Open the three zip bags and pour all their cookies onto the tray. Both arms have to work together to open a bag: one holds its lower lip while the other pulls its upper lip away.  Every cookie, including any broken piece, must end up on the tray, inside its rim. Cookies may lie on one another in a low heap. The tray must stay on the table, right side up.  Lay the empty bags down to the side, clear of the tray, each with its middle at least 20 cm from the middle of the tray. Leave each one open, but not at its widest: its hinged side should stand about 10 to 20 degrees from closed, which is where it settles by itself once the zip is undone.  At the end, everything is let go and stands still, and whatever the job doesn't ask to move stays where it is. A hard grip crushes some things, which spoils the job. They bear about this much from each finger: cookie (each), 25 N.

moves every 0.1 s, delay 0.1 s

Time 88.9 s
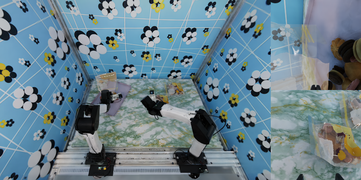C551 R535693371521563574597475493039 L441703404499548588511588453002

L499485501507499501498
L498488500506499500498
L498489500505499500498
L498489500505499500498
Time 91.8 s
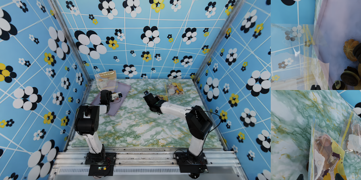C551 R540699381522563575574439529039 L442698405499539592509592461002

R496514503499497498500
R496514501
R497514500
R498514500
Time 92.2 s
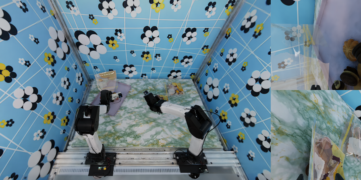C551 R539700382521562575572438531039 L442698405499539592509592461002

R498514499
R498513499
R499509499
R499503500
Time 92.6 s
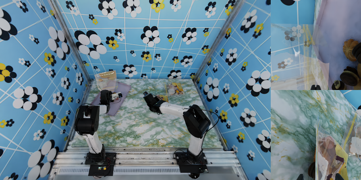C551 R539703383522563575571438532039 L442698405499539592509592461002

hold
hold
hold
hold
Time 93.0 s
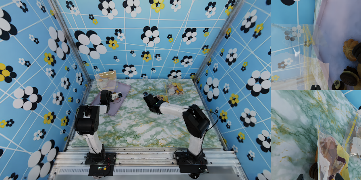C551 R539703383521563575571438532039 L442698405499539592509592461002

R500500499499500500495 L497497493498497497505
R500500499500500500495 L495494486496495495500
R500500499500500500490 L490489467491490488500
R501499500500500500490 L487482451488486483500
R501499500500500500490 L484484437484482477500
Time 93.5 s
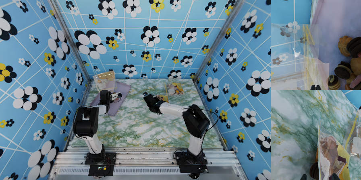C551 R539704383521563575571438532029 L440697401497544590517588457002

R500499500500500500490 L482494431480480474500
R500498500500499500490 L483512427475478472500
R501498500500499500490 L485524424471478471500
R500496495500495500491 L489530423470477470500
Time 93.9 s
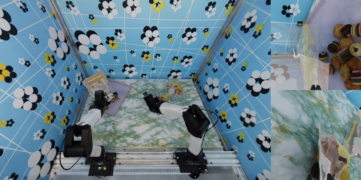C551 R539704382521563574571438533019 L436687386493553585542578454002

R498495490500490500495 L492530423470477469500
R496495481499481501495 L496528425471478468500
R495494476499473501495 L499525427472478467500
R491494474500467501505 L501522431473478467500
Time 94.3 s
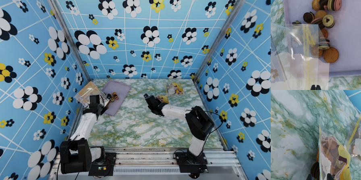C551 R540704378513564576567438540019 L431693363493576564575546453002

R487494475500463501500 L505518434474479467500
R483494478501461501500 L507515437476479467500
R482494479501459502500 L509514438477479467500
R480494480501458502500 L511513440477480467500
